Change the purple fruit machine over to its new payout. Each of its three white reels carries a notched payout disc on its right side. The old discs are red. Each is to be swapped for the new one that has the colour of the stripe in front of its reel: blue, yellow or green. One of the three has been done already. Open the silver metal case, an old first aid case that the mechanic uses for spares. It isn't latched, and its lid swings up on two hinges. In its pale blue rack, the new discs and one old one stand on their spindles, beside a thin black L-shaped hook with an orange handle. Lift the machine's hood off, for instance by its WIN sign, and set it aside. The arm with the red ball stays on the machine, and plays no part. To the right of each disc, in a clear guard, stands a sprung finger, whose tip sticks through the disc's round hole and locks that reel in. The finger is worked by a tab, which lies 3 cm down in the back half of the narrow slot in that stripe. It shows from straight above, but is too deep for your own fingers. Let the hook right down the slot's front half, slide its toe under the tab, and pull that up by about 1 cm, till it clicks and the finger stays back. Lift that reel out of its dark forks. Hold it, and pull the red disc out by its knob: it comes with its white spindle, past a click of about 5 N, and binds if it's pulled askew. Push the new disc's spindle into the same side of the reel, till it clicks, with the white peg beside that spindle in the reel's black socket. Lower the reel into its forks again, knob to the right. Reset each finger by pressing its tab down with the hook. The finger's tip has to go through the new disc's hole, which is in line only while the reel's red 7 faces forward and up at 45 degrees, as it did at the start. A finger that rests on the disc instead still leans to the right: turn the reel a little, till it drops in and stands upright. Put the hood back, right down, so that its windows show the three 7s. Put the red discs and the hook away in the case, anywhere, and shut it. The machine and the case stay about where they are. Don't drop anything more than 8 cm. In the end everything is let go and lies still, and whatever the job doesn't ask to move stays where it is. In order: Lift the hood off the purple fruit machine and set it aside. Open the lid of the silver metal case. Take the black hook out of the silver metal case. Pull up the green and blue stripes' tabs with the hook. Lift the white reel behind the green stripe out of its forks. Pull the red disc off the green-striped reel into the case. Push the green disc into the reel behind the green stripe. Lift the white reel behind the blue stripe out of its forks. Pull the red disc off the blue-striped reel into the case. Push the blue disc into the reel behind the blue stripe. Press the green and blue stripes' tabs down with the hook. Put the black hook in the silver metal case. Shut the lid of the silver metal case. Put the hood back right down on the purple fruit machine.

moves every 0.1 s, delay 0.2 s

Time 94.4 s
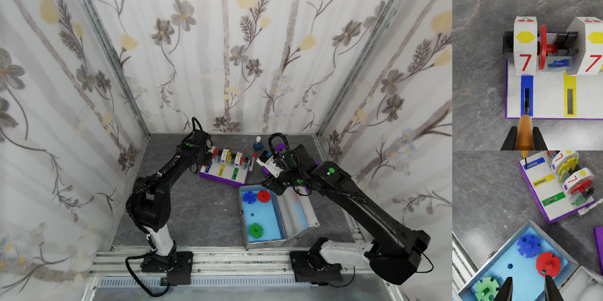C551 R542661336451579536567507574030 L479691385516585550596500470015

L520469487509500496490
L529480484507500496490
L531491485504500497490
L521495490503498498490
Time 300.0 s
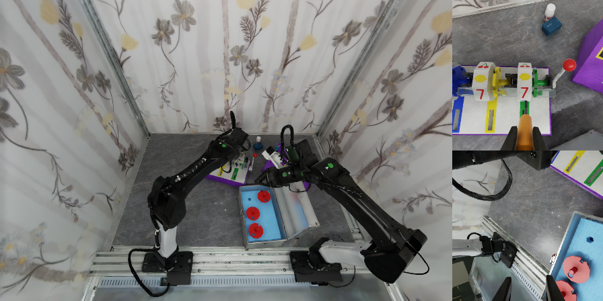C551 R535658333427566516567566534031 L516675380523576561596493472015

R497498504481511501500 L498502448500490489490
R498495504478514502500 L499507446499487488490
R499496503476516502500 L497509447499485487490
R500497502474516502500 L495508450500484486490
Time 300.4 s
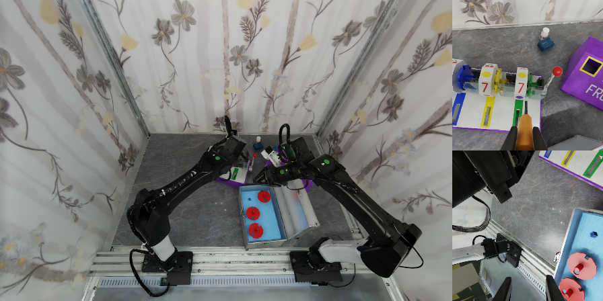C551 R534658334428568512569570518031 L516668370527564572596482479015

R499497502473516502500 L492509452500483486490
R499497502473516502505 L491510453501483486490
R499498501473516502505 L490510454501483487490
R499498500473516502500 L489511455501483488490
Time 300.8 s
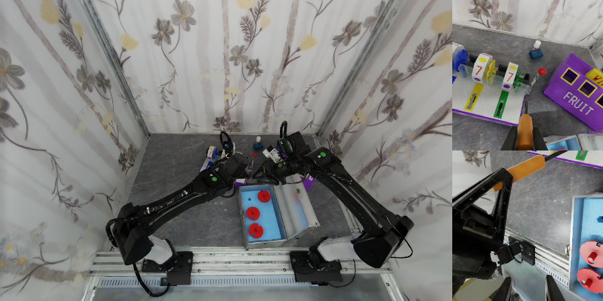C551 R533658336428569507569572491033 L517663357528550582592463491015

R498497501473517502500 L488511456501482489490
R498498501473517501500 L486512458502482490490
R497498501474516501500 L484515461502482492490
R499499500479512501500 L482520471500486498490
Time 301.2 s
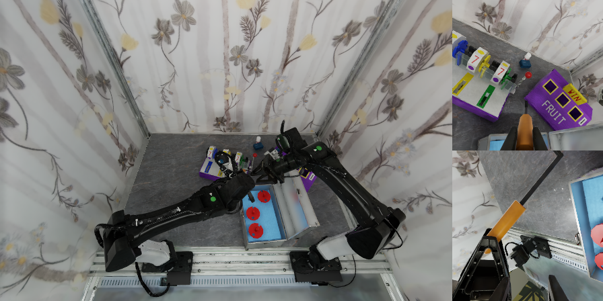C551 R532657337428569503565569467036 L518658345526538589584445499015

R498499500479512501500 L481521478498488503490
R497500500477513501500 L481523480498490506490
R494501501476514502505 L484524482497494509490
R492503501475515502505 L487525486496498512490
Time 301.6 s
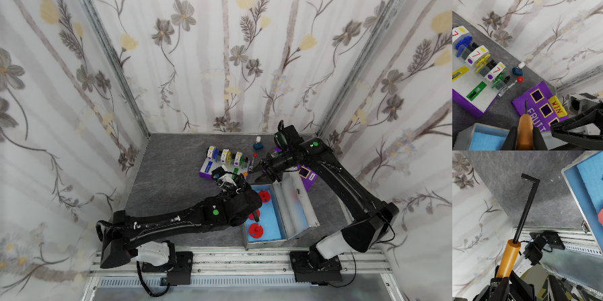C551 R531657339427569498558559444036 L517655337518528594571430508015

R494502500481511501500 L488526492495499515490
R494502500487507501500 L489526492494501516490
R493502500492504501500 L490527492494502517490
R492502499495503501500 L491527492494502517490
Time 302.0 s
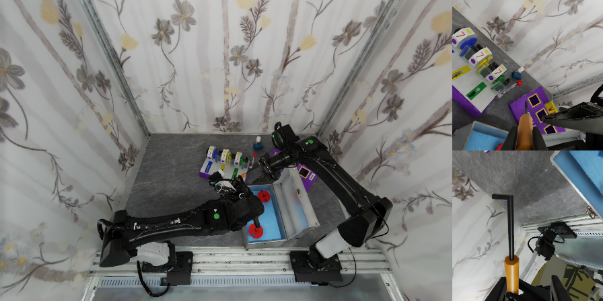C551 R529659339427568493551548428040 L516655336515526595567427509015

R491504500496503501500 L492526493494502517490
R491507499496502501500 L492524494494502516490
R492508498496501500500 L492521495495502514490
R495507498497501500500 L493515496496502511490
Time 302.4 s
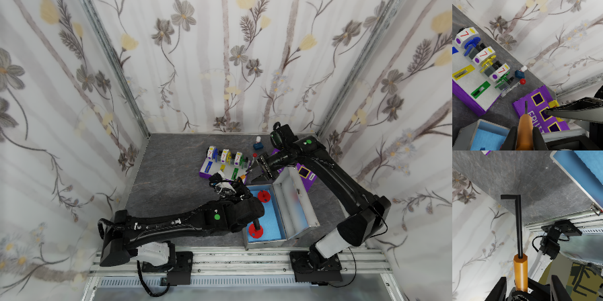C551 R527659340426567494548547426040 L516657335514528595570430510015

R496505499 L494511497497502508490
R497505498 L495509498498501507490
R498504498 L496506499498501505490
R499505497 L497502499
